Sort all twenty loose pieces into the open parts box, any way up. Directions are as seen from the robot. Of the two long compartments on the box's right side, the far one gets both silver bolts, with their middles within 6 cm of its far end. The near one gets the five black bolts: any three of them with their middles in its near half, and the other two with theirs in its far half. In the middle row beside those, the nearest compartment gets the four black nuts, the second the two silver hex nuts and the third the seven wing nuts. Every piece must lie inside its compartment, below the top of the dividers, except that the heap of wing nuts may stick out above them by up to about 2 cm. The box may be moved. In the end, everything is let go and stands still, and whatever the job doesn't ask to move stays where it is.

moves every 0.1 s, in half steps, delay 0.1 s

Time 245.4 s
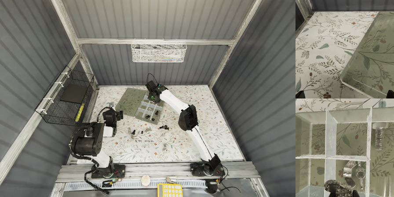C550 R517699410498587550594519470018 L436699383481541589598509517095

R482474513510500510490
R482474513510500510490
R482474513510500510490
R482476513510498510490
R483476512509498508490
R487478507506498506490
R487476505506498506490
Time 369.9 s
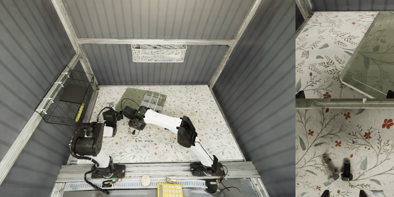C550 R481700346484596523593523470034 L436699383481541589598509517095

R500524489493516499500
R503528500497514497500
R503532503497510497500
R504530504498508496500
R504528504498508496500
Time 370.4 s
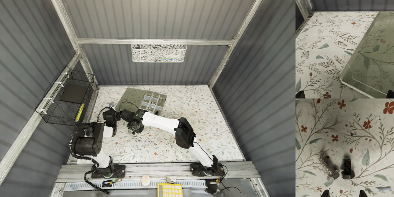C550 R480703344485596522590523463034 L436699383481541589598509517095

R506528506498508496500
R506528506501508496500
R507520504501506496500
R510516504501504496500
R511514503500502494500
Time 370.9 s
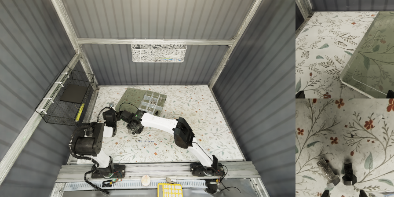C550 R479706345484596522588524460034 L436699383481541589598509517095

R513514501500502494500
R513512501501502493500
R513512501501502493500
R513512501501502493500
R513512501501502493500
R513512501500502494500
R513512501500502494500
R513512501500502494500
R513510501501502493500
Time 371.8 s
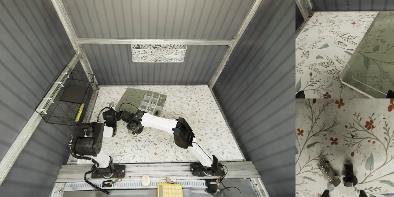C550 R479707345484596523588524459034 L436699383481541589598509517095

R513510501500500494500
R513508501500500494500
R513508501500500494500
R510506501
R510506501
R510506501
R510506501
R510506501
R510506501
R510506501
R510506501
R509504503
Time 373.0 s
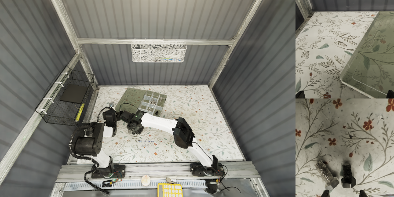C550 R479707345485596522588523459034 L436699383481541589598509517095

R507502504
R506502503
R507502501
R506516506497486497500
R504528510496472499500
R500536511496470499500
